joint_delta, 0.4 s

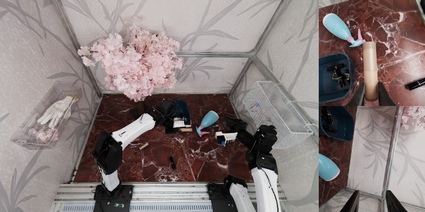R joints -17 38 39 -18 -39 -106, 273 -281 297, 90 37 -23, 18 17 97, 42. L joints -41 103 88 -42 27 49, 287 -56 192, 6 -66 -75, -98 10 -17, 19. Camera -107 69 889, 63 -1 -78, -1 -100 1

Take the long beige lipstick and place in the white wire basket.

R640619271958361453501 L490510533490493484481
